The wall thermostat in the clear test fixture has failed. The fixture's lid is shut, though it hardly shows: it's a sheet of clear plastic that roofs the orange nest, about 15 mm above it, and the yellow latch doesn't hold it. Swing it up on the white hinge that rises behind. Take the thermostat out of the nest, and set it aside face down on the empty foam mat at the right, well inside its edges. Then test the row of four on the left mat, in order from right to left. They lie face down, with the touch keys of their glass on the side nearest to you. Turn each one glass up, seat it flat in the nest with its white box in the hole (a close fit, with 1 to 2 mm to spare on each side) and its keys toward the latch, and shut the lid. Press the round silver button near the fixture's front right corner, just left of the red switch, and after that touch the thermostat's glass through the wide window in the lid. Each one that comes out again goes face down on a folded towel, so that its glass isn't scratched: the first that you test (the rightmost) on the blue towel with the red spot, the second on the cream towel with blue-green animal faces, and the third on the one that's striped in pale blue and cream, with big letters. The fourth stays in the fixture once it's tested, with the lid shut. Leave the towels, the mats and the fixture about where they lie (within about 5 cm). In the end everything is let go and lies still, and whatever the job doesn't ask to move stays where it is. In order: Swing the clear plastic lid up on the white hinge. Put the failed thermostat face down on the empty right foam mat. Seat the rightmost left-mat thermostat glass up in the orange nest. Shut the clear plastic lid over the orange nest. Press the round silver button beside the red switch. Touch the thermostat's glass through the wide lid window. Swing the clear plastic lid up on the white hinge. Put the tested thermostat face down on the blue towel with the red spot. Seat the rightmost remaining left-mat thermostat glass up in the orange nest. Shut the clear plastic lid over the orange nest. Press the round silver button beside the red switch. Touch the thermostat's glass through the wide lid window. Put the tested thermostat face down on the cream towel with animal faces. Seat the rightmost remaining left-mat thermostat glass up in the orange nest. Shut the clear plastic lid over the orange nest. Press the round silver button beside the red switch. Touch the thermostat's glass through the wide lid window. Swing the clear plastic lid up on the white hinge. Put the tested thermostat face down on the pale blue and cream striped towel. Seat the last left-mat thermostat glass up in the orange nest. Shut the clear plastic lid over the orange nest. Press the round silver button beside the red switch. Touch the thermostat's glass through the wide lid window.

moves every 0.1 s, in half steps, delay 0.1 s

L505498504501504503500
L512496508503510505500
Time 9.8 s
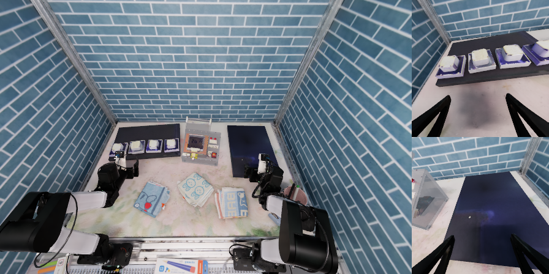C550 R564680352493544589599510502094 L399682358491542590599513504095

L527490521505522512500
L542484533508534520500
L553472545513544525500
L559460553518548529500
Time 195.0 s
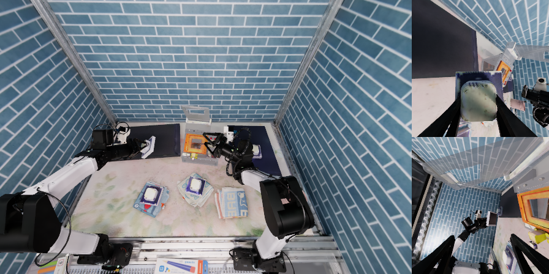C550 R499639362415492553505597522093 L431657364560552561565424501053

R455502477500488500500 L600412471529518438490
R430502464500482500500 L597410475530518440490
R435502468500484500500 L575412482528514452490
R434502470500486500500 L573406482531514451490
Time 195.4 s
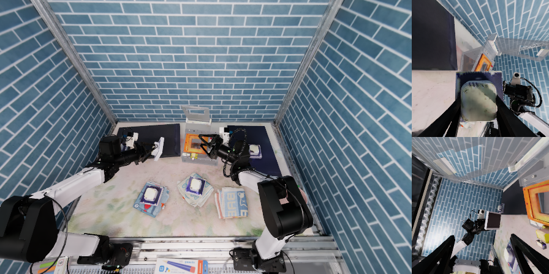C550 R491639358412492546503597522093 L445655359574532559543410496053

R436502477500488500500 L576408480531512449490
R446502485500490500500 L563424481526512458490
R453502495 L559434479523512461490
R464508507 L549436484522508463490
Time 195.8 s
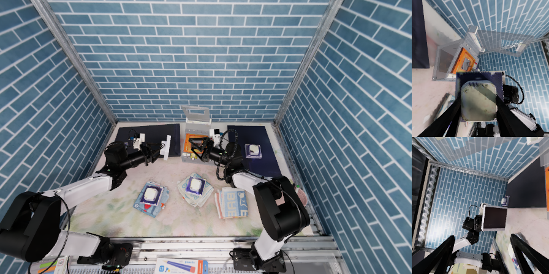C550 R483637353408491539501597524093 L455649357581514557524404490053

R467514512 L545440483524506466490
R469518511 L538446485522506471490
R470518514494504498500 L529446488521504475490
R470518514 L520446492520500477490
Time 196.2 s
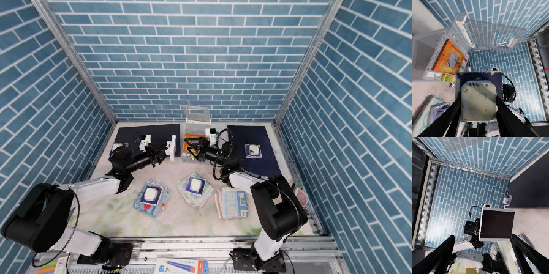C550 R479637353408491539501597524093 L462646355584502554511402486053

R470516514 L518452491519500479490
R470518514 L518460489518500483490
R479518514 L511464491517500487490
R479518514 L506466494516498490490
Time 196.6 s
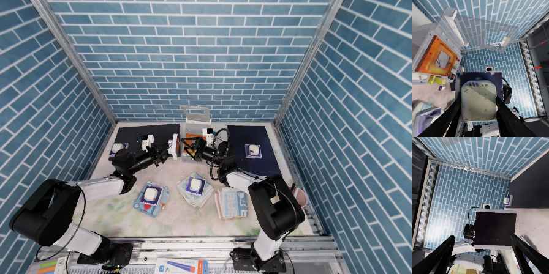C550 R475637353408491539501597524093 L465644354584495553504401484052

R477518512 L502468494515498492490
R475518511 L502472494513498492490
R478520510 L504476495513500494490
R484518512 L504478495512500495490
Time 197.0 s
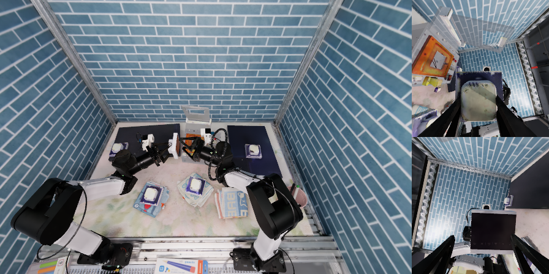C550 R473637353409491539501597524093 L465642354584492554502402482052

R487518513 L502480494509500497490
R488518511 L501484496507498498490
R488518511 L499490497
R489518509 L499494497
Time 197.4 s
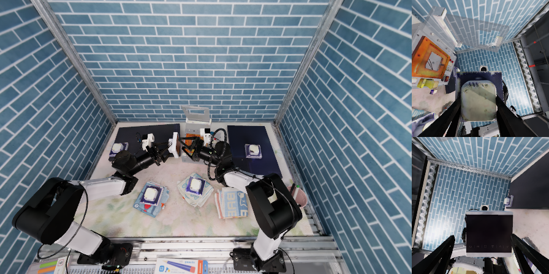C550 R473637354409491540501597524093 L465641354584489554500402479052

R491516508 L498494499
R496510505 L499494497
L499494497
L499494497
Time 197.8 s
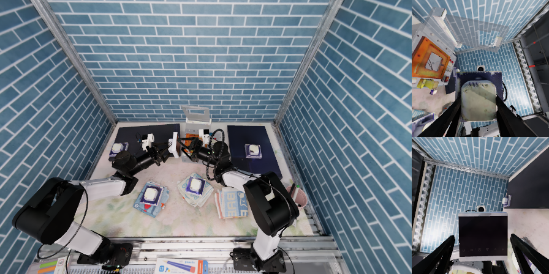C550 R472639355409493541502598522093 L465641354583489554500402479052

L499494497
hold
hold
hold
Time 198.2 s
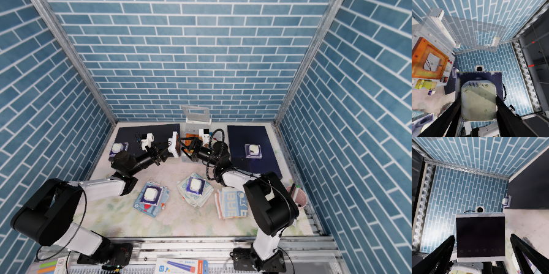C550 R472639355409493541502597522093 L465639353583488554500403478052

L501504503
L502504501
L502504501
L499504502
L499504502
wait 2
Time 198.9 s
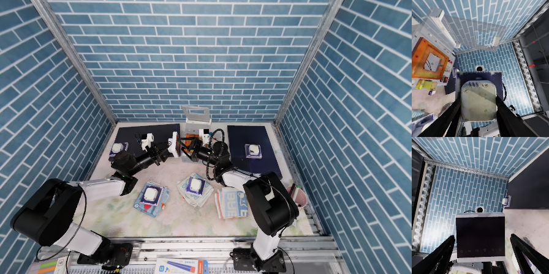C550 R472639355409493541502597522093 L465640353583488554500402478052

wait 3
R497498497
R495498496
R489498494
R487498494
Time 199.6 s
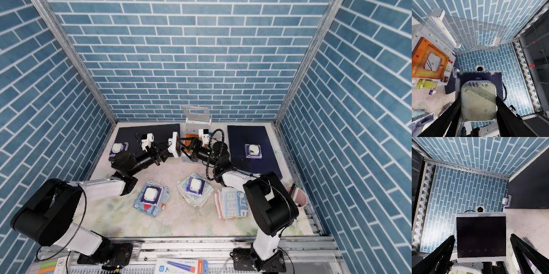C550 R471639354409493540502597522093 L465640353583488554501402478052

R491498495
R490498497
R490498499
R492498499
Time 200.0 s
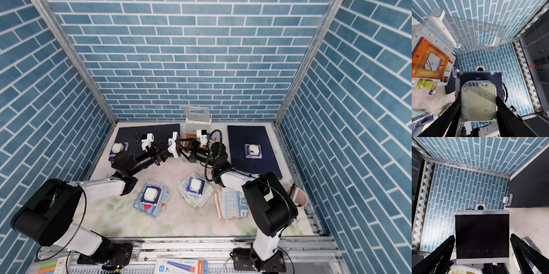C550 R469639353409493540502597522093 L465640353583488554501402478052

R492498499
R494498500499502502500
R496498501
hold
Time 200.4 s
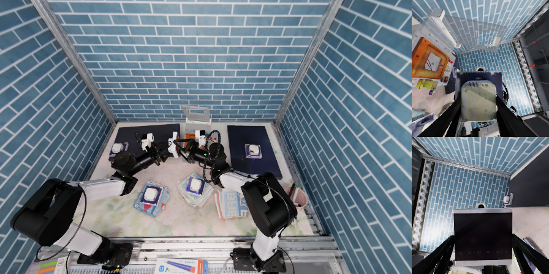C550 R468639352408493539502598522093 L465640353583488554501402478052

R501496503
R501496503
R501496503
R501496503
